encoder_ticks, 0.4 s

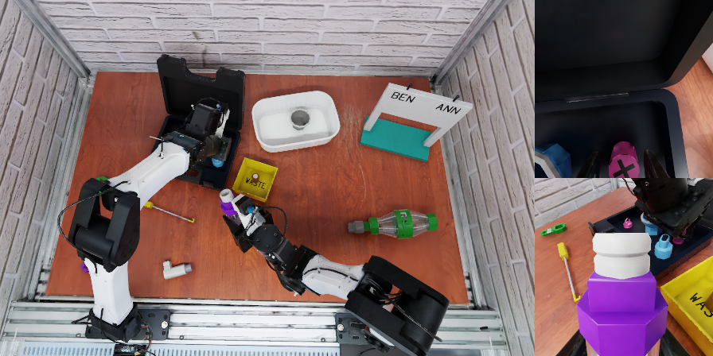R joints 57 100 34 44 10 12, 267 50 95, 64 67 -38, 67 -73 -13, 46. L joints -22 124 88 -23 -2 -3, 489 111 40, 48 -16 -86, -32 -95 0, 34. Camera 67 -30 911, 34 0 -94, 2 -100 1
2700,3187,2431,2553,2167,2187,46,1803,3456,3047,1785,2022,2013,34

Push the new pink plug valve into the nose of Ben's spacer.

2700,3187,2431,2553,2167,2187,1,1802,3458,3051,1780,2019,2014,0
